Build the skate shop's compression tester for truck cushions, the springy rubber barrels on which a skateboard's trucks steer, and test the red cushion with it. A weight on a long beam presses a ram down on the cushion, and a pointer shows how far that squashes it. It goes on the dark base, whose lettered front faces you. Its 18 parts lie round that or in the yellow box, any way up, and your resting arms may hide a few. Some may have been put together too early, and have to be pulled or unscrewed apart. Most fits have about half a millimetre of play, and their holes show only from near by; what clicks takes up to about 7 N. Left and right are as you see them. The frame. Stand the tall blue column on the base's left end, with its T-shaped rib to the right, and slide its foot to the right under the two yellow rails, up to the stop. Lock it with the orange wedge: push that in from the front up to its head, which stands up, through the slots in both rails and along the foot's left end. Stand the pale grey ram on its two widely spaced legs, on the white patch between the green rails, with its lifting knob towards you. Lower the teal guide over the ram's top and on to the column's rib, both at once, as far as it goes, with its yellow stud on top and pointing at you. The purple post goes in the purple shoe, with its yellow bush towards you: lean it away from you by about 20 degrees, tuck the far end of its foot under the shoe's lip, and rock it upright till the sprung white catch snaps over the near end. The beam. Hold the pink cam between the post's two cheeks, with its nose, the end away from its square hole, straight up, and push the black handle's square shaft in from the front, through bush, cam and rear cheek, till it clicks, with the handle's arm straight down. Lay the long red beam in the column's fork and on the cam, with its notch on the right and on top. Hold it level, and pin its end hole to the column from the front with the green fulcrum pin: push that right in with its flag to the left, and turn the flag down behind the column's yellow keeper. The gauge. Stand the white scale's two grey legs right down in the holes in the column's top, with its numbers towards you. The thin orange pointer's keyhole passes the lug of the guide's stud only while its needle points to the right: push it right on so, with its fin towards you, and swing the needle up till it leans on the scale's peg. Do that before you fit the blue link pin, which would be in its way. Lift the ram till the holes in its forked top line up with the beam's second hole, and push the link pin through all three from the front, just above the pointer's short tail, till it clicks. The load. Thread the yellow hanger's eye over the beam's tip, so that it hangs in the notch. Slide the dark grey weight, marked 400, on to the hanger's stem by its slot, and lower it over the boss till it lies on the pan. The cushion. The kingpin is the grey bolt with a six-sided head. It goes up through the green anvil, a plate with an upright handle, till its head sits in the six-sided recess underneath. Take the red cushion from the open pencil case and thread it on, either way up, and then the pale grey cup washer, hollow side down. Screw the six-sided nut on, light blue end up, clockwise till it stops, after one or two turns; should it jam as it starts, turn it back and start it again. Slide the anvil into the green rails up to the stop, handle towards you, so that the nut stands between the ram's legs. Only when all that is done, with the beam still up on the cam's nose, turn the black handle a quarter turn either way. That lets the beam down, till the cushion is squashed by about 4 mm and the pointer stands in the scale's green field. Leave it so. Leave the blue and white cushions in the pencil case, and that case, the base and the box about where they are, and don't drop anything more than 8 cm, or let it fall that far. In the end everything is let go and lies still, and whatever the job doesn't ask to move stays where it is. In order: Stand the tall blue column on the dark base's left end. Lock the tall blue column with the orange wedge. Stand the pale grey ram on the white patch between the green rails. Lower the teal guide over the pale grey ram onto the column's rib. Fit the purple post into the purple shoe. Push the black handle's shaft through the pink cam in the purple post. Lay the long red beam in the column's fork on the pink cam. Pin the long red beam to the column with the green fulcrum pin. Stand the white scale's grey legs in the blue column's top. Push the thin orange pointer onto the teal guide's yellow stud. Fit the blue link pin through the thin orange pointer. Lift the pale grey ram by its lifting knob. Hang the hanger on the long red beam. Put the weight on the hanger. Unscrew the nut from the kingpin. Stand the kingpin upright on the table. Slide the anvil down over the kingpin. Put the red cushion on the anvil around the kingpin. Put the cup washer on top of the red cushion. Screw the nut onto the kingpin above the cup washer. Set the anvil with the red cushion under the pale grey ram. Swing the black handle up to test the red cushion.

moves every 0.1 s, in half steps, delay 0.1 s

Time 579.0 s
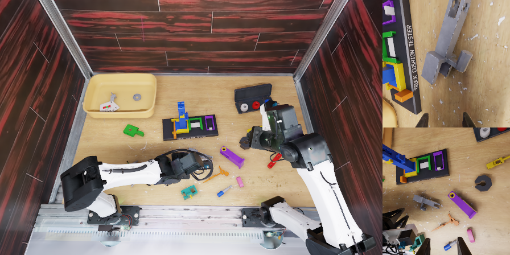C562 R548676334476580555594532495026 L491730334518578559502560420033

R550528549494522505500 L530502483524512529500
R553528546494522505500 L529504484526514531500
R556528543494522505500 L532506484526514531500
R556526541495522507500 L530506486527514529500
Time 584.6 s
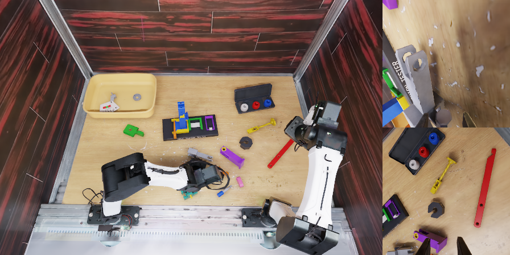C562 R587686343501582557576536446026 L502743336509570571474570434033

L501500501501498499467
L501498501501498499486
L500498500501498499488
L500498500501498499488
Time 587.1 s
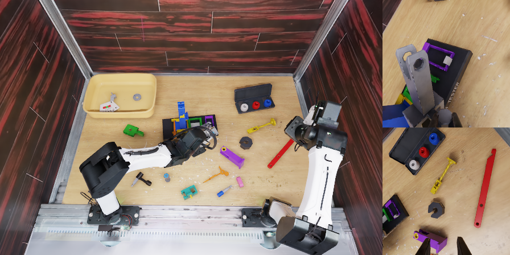C562 R587686343501582557576536446026 L507726360539562568552545428014

L518426546509494427490
L514428544512496427490
L510436543512498427490
L505444541513500428490
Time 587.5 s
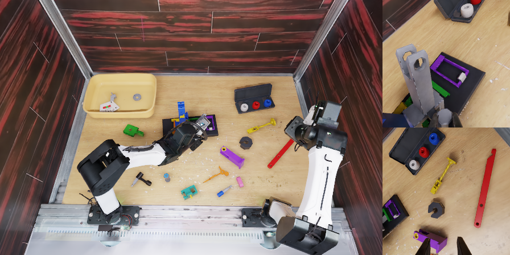C562 R587686343501582557576536446026 L506723367550550571568528432014

L501454540516502428490
L496460537517504430490
L503452521516506444490
L508448514519508453490
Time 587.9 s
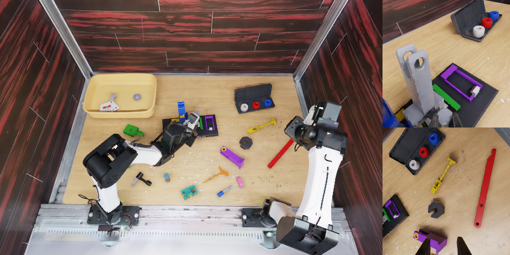C562 R587686343501582557576536446026 L502725373557537574576511436014

L512444508520508460490
L511452503518508470490
L506470500515506478490
L507474499515506484490
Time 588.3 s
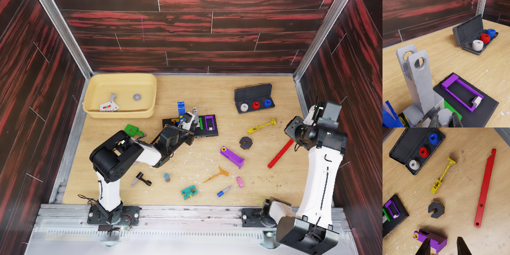C562 R587686343501582557576536446026 L502725376562526574577500436014

L507478499513506488490
L507482499512504489490
L506482497512504489490
L504484499512504492490
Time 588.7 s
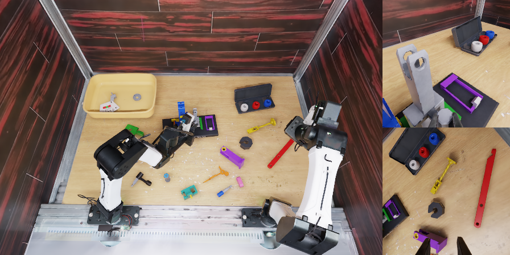C562 R587686343501582557576536446026 L502727376563523574577499436014

L504482499512504492490
L503480497510504493490
L503480497509504495490
L502480496509504495490
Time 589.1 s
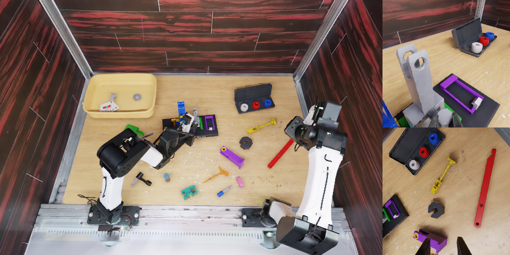C562 R587686343501582557576536446026 L503728376563521575577499436014

L502480496509504495490
L502480496509504495490
L503480497507504496490
L504482499507504496490
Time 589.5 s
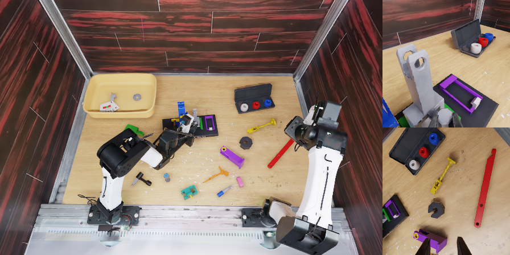C562 R587686343501582557576536446026 L503727376564520574576499435014

L503486500506502497490
L501490499
hold
hold
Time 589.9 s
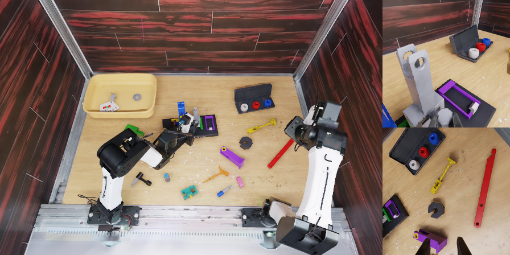C562 R587686343501582557576536446026 L503725376565517574575499434014

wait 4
L500498497
hold
hold
L501502499
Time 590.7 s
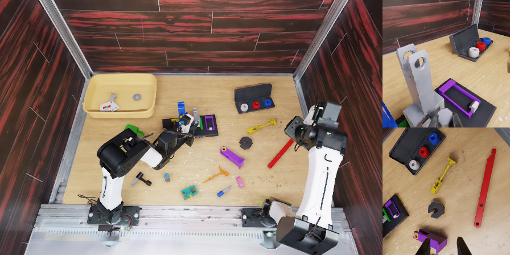C562 R587686343501582557576536446026 L503725375565517574575500434014

L501508499
L500514500
L500518500
L501526499
L501530499
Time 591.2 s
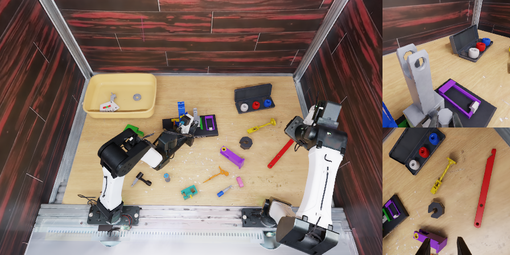C562 R587686343501582557576536446026 L503726375565516574575499434014

L501528499
L500526500
L500518500
L501512499
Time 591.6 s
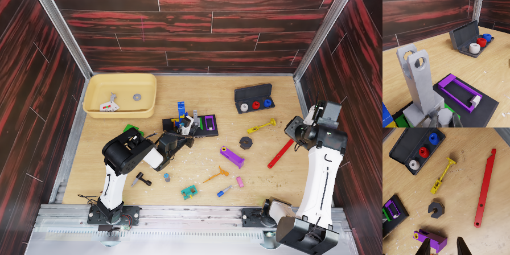C562 R587686343501582557576536446026 L503729375565517574575500434014

L501508499
L501508499
L500510500
L500510500
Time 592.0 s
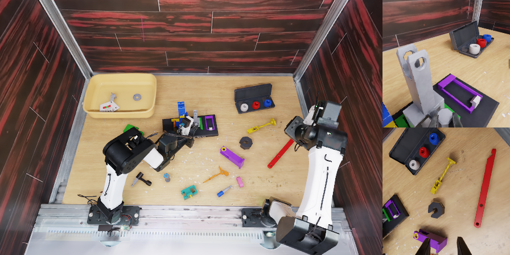C562 R587686343501582557576536446026 L503729375565516574575499434014

L500510500
L500506500
hold
hold
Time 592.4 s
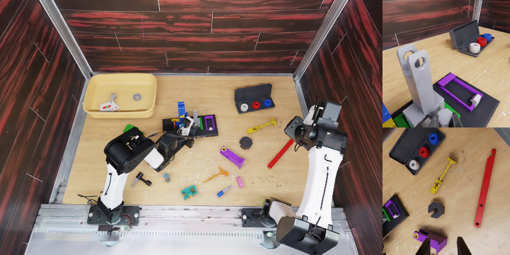C562 R587686343501582557576536446026 L503730375565516574575499434014

hold
L500502500
L500500500
L500500500500500500516
L500500500500500500516
L500500500500500500514
hold
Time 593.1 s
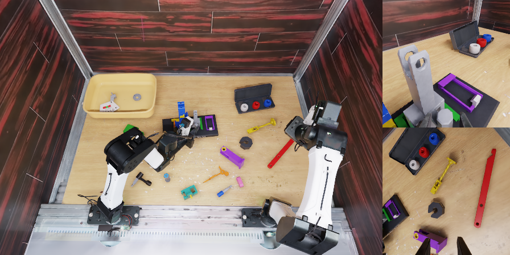C562 R587686343501582557576536446026 L503730375565516574575499434028

hold
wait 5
R471508510494494497514 L493500490
R443514520489486497514 L487498482
R421520529486480497507 L480496478
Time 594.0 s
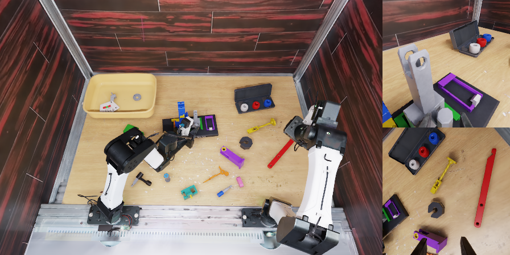C562 R586686343501583556576536446033 L503730375565516574575499434028

R450514519490490495500 L486486485
R454514509490494493500 L488470487504500496500
R446512506492492491500 L486460485507500493500
R426518508491486490500 L481458479507500493500
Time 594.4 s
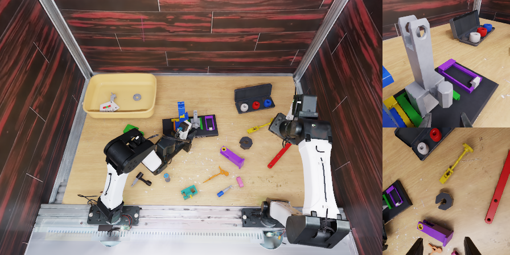C562 R573690347496586550583531454040 L499734372564521574575500434028

R422522501489486488500 L486462485507500493500
R427522497491488487500 L496466493507500493500
R428522493494490484500 L501468499507500493500
R458514493495496488500 L503470500506500495500
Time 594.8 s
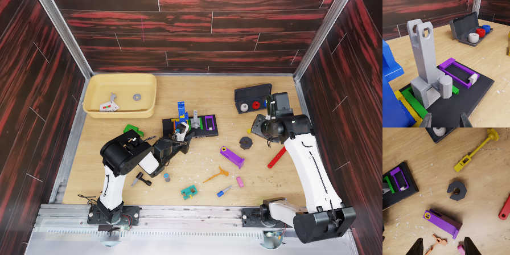C562 R558693348494589545590525464040 L497733369564520574575500434028

R458516487498496489500 L501472499506500495500
R454520483499494487500 L501472499504500496500
R433526475498488483500 L501476499
R454526483496492487500 L500484500
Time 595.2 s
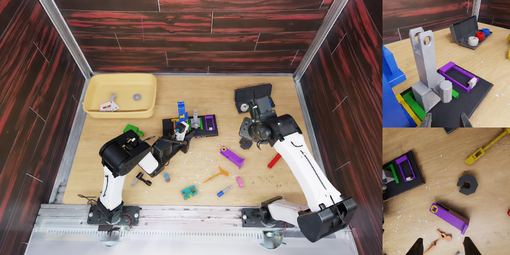C562 R548694346494589544594520471040 L497730370565518574575499434028

R463530480498494486500
R460532474501494483500 L499506499
R439536464502488482500 L500506500
R457530474502492487500 L500504500
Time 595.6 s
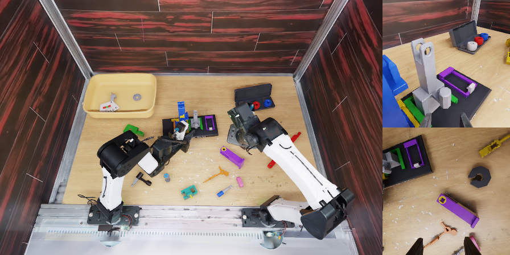C562 R538697341495590543597515479040 L498728369565516574575499434028

R467530476505496487500 L499504501
R466530472508494485500 L499504501
R448534458509488483500 L500504500
R464528470506492486500 L500504500
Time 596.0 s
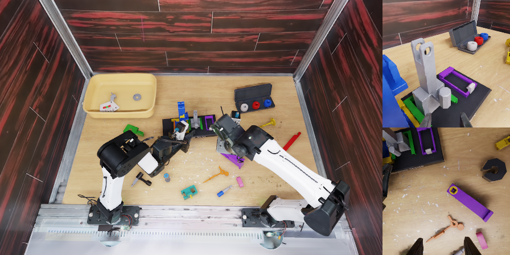C562 R528701336496590544599511488040 L498728369565516574575499434028

R473530471508494488500
R469532466510494488500
R457538453513488485500
R469530466512492489500
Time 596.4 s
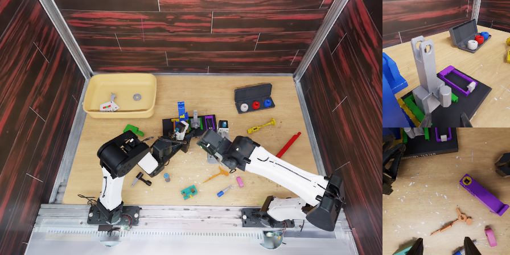C562 R520705329495588546600507497040 L497729369565517574575499434028

R477530469513494491500
R476530465516492491500
R464536449519486488500
R477530464516490491500
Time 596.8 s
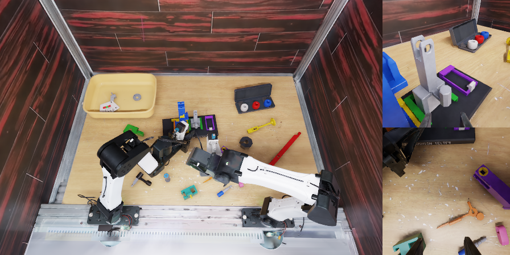C562 R513709322493586550600504506040 L497729369565517574575500434028

R483532467517492492500
R483532464520492495500
R471538448521484494500
R480530464517490495500
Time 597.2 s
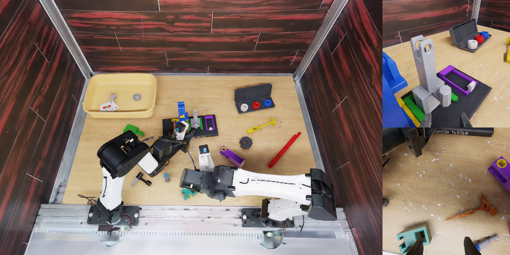C562 R507714313490583554599502516040 L498729369565517574575500434028

R486532467519490497500
R485534463521488499500
R484542450523484498500
R487534463520488498500
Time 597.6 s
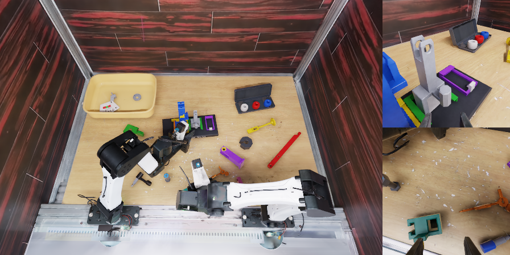C562 R502718306484580557597501524040 L498729369565517574575500434028

R492526477520492501500
R495522483518494502500
R499524482517494501500
R502524482516492499500
